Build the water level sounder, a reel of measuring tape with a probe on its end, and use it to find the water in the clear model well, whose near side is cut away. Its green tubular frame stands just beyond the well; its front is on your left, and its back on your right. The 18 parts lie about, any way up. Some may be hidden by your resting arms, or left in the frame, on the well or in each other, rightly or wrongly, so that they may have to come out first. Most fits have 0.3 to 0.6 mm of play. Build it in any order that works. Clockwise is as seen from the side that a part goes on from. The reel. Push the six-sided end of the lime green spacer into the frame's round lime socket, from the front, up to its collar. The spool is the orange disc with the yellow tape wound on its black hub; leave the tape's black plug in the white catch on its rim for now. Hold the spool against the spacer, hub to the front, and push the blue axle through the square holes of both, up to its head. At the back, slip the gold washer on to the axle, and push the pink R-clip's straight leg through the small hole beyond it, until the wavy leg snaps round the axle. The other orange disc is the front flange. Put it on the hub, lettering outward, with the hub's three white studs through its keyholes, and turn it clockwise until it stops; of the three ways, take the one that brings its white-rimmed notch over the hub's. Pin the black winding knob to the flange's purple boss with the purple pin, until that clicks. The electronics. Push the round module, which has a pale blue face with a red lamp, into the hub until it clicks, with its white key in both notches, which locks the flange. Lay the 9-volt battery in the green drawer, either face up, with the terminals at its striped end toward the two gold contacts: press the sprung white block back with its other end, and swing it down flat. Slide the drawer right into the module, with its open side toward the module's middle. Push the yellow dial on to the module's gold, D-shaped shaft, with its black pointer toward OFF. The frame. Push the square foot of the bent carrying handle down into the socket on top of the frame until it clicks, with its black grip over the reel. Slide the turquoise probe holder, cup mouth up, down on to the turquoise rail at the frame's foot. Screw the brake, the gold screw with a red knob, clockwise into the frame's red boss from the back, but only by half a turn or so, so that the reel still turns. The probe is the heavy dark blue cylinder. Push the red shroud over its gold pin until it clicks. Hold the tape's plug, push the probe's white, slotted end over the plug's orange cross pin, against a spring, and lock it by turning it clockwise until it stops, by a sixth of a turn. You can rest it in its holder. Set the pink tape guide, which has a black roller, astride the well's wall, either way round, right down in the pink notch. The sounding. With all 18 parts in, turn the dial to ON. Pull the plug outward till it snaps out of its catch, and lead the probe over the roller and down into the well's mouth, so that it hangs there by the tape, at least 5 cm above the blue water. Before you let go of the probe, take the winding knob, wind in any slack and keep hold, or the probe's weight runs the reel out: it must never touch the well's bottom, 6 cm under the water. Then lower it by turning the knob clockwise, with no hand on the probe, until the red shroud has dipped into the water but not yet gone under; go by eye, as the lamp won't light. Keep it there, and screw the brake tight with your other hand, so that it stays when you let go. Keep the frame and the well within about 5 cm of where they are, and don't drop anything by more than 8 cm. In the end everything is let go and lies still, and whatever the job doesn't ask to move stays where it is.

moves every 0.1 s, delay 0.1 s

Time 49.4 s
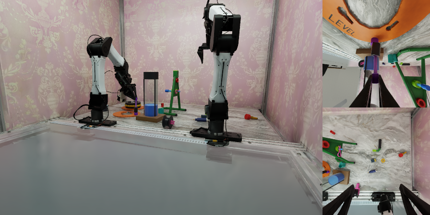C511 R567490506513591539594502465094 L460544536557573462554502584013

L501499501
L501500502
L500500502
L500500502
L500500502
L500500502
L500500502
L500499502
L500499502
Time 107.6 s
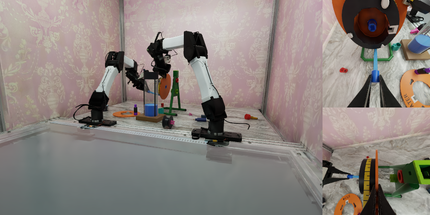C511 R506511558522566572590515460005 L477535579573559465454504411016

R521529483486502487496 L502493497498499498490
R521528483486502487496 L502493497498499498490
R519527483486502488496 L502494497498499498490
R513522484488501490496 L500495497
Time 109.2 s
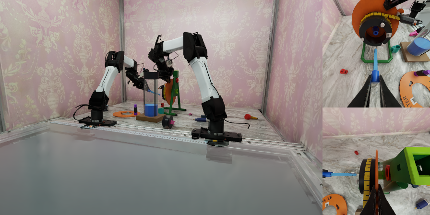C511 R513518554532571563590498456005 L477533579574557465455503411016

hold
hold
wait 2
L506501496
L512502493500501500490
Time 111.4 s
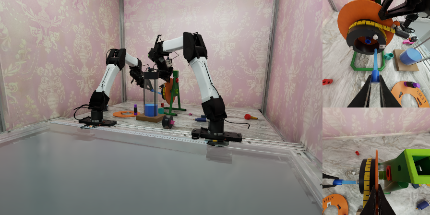C511 R512518554532570563590499456005 L484531569571557458455489411016

L511506521514500493490
L509504520513500494490
L507502518511500494490
L506501516510500495490
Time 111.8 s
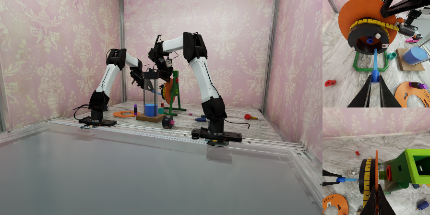C511 R512518554532570564590499456005 L486533570572557460455495411016

L505500513508500496490
L503501510506500497490
L502500507504500498490
L501500504
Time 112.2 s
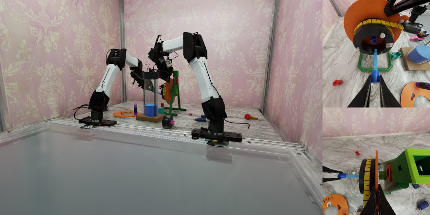C511 R512518554532570563590499456005 L487533573574557463455501411016

L500500502
hold
hold
hold
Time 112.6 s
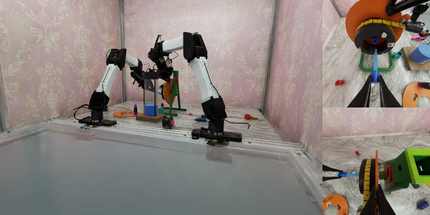C511 R512518554532570563590499456005 L487533574574557464455503411016

R502499498500501501496
R504498496501502502496
R504497496
R502495497502501502496
R501489499503501503496
R500488499503501503496
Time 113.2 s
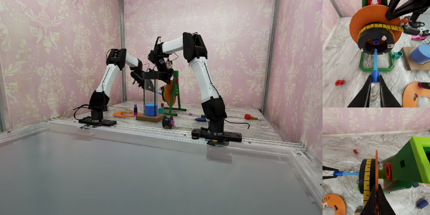C511 R513521553533571562590497456005 L487533574574557464455503411016

R501487499503501503496
R501487499503500503496
R501487499503500503496
R500488499503500502496
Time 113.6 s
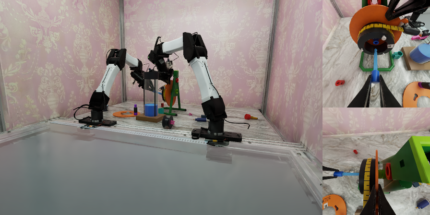C511 R513520553533571562589498455005 L487533574574557464455503411016

R499491499
R500497500
hold
hold
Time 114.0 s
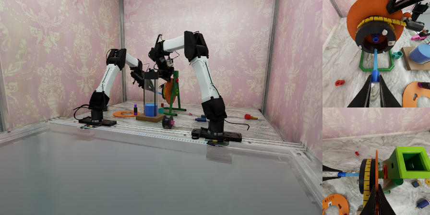C511 R513518553532570564589501455005 L487533574574557464455503411016

hold
hold
hold
R500500501
R500499502
R500499501
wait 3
L500500501499500498490
L500499501497500495490
L501499500495500493490
L501502500494500492490
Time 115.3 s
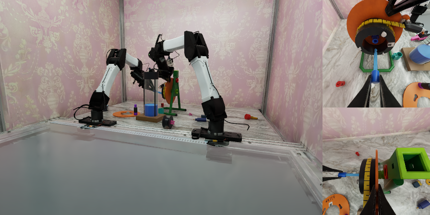C511 R513517553531570564589501455005 L488532573575555464454504411016

L500505501493499492490
R500503501 L500507502492499492490
R500504501 L500507501491499492490
R500503501 L500508500491499491490
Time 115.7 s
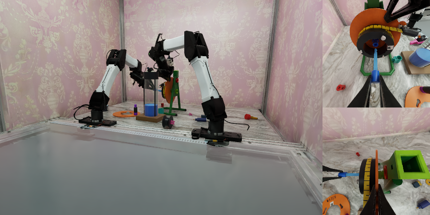C511 R513516553531570564589502455005 L488530573580547462454505411016

R499503501 L500507500491499491490
R499503501 L499505501492499491490
R499504501 L499506500493500494490
R500505501 L499507501494500496490
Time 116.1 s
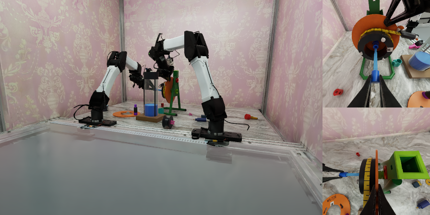C511 R513516553531570564589502455005 L488530573583538460455504411016

R500504500 L499506500495500498490
R500503500 L498507500496499500490
L498508500496499501490
L498509500496499501490
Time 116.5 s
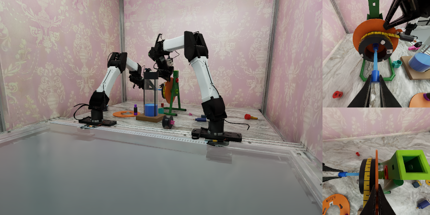C511 R513517553531570564589501455005 L489530573584535459454505411016

L498509500496499501490
L498508500496499501490
L499507499497500501490
L500503499
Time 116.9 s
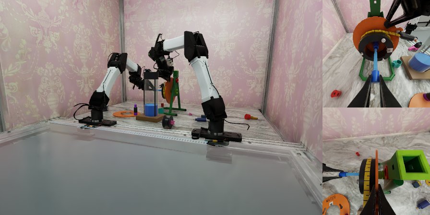C511 R513517553531570564589501455005 L488531574584534459455502411016

hold
hold
hold
hold
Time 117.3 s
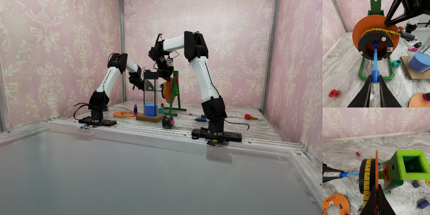C511 R513517553531570564589501455005 L488532574584534458455501411016

L500498500
L501496500499500500490
L501496500
L501496501
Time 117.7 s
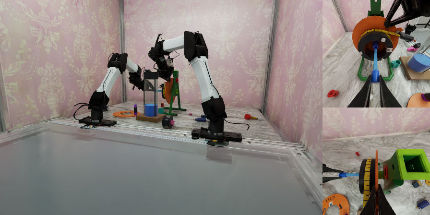C511 R513517553532570564589501455005 L488532573584534458455500411016

L501497501
L501497502
L501498502
L501498502
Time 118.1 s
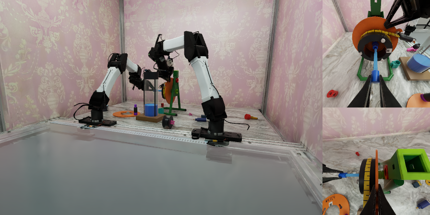C511 R513517553532570564589501455005 L488532573584534458455499411016

L501498501
hold
hold
hold
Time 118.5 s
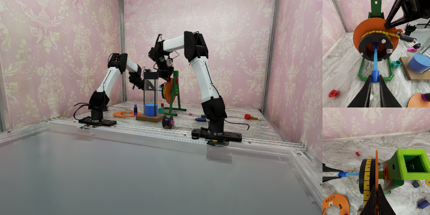C511 R513517553531570564589501455005 L488531574584534458455500411016

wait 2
L501500499
L503501498
L504501497
L505501497501500499490
L506501497
L507500497
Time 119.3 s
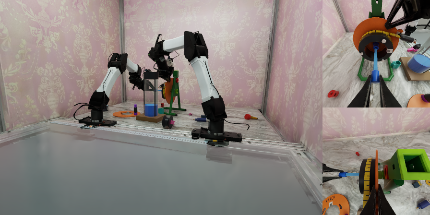C511 R513517553531570564589501455005 L488532573584533458456499410016

L507498497
L507496497
L507495497503501499490
L508493496504501499490
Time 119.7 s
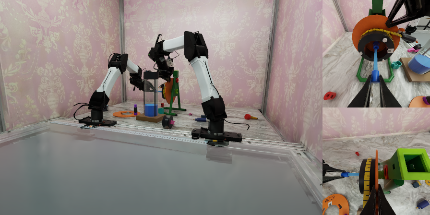C511 R513517553532570564589500455005 L489533573584533458456498410016

L509492495504501498490
L509492495504501498490
R499499501 L508491495504501498490
R499498502 L506490496504501499490
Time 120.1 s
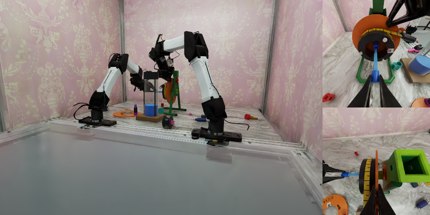C511 R514517553532570563589499455005 L491534573585532457456497410016

R498498501 L506490496505501499490
R498498501 L506490496505501499490
R499499501 L506490496505501498490
R499498501 L506490496505502498490
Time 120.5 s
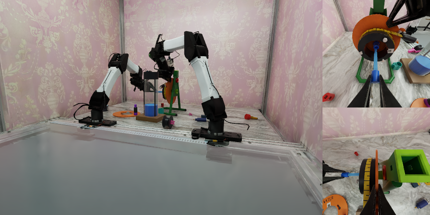C511 R514517553532570563589500455005 L491534573585533458456497410016

R499499501 L506491496504502498490
R498499501 L505492496
R498499501 L505493496
R499499501 L505494496
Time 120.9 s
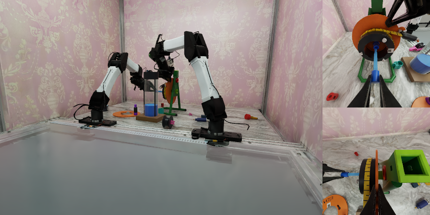C511 R514517553532570563589500455005 L491533573584535459456501410016

R499499501 L504494496
R498499501 L504494496
R498499501 L504494496
R498499501 L504494496
R498499501 L504494496
R498499501 L504494496
R499499501 L504494496
R499499501 L504494496
R498499501 L504495496
R499499501 L504494496
L503495497498500498490
L502496498497501498490
L501497500496501498490
L500498501495501498490
L499503500494500499490
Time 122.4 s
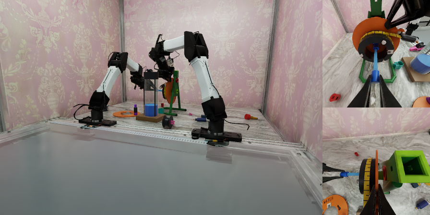C511 R513517554532570564589501455005 L492530573584535458454504411016

R502502498 L493511502492499501490
R504502497497501498496 L491512502491498501490
R504502497497501498496 L491512502491498502490
R504502497498501498496 L491511502491497502490
